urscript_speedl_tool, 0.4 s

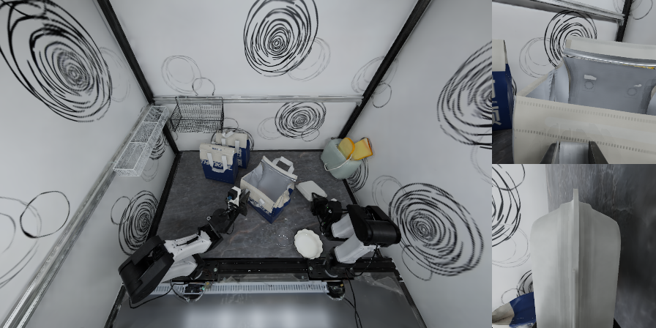R 381 838 447, -11 37 92, 3 93 -36, 39. L 2 666 378, 54 -6 84, 83 -12 -54, 22. Camera 901, 0 77 64, 100 0 0

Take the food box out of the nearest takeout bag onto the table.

speedl(in_tool([-0.001, -0.002, 0.000, 0.01, 0.00, -0.01]), a=5) # right
rq_move(179) # right
speedl(in_tool([0.000, 0.000, 0.000, 0.00, 0.00, 0.00]), a=5) # left
rq_move(221) # left
